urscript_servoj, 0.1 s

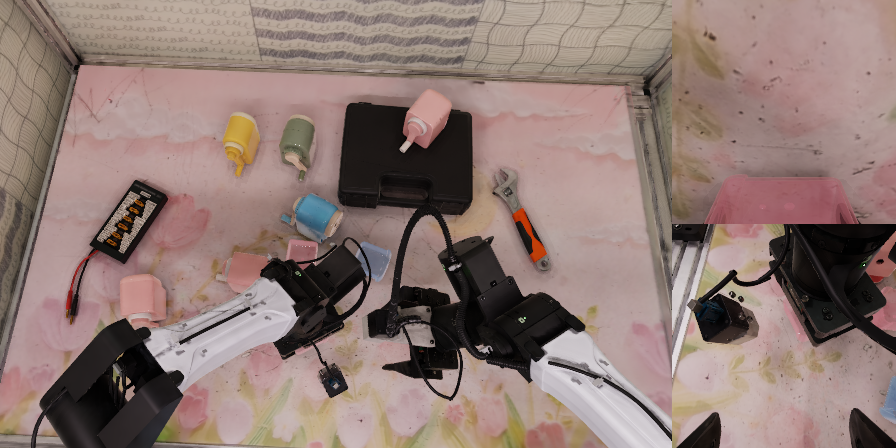R joints 33 80 53 -39 -38 -54, 197 -50 137, -7 69 -72, 100 10 -1, 75. L joints -46 106 66 -50 0 104, 219 75 25, -2 -2 -100, -50 86 0, 60. Camera 77 22 911, 35 1 -94, 5 -100 0
servoj([0.5815, 1.3956, 0.9237, -0.6791, -0.6610, -0.9507]) # right
rq_move(50) # right
servoj([-0.8069, 1.8517, 1.1523, -0.8752, 0.0008, 1.8136]) # left
rq_move(91) # left

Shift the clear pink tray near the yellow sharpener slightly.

rq_move(48) # right
servoj([-0.8069, 1.8688, 1.1354, -0.8427, 0.0008, 1.8138]) # left
rq_move(204) # left
